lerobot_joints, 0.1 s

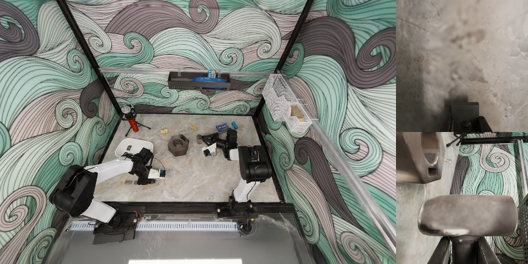R joints -3 97 36 41 -57 -103, 384 -182 155, 55 81 -19, 16 12 98, 20. L joints -30 90 45 -41 11 64, 199 152 29, -4 -20 -98, -100 8 3, 22. Camera -146 -61 882, 62 -10 -77, -12 -99 3
{"right_j1.pos": -3.3, "right_j2.pos": 97.1, "right_j3.pos": 36.0, "right_j4.pos": 41.1, "right_j5.pos": -56.7, "right_j6.pos": -103.2, "right_grip.pos": 21, "left_j1.pos": -30.3, "left_j2.pos": 89.6, "left_j3.pos": 44.5, "left_j4.pos": -41.2, "left_j5.pos": 10.7, "left_j6.pos": 63.8, "left_grip.pos": 23}

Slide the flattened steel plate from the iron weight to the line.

{"right_j1.pos": -3.3, "right_j2.pos": 97.1, "right_j3.pos": 36.0, "right_j4.pos": 41.1, "right_j5.pos": -56.7, "right_j6.pos": -103.2, "right_grip.pos": 0, "left_j1.pos": -29.4, "left_j2.pos": 89.0, "left_j3.pos": 42.9, "left_j4.pos": -38.9, "left_j5.pos": 12.9, "left_j6.pos": 66.6, "left_grip.pos": 12}
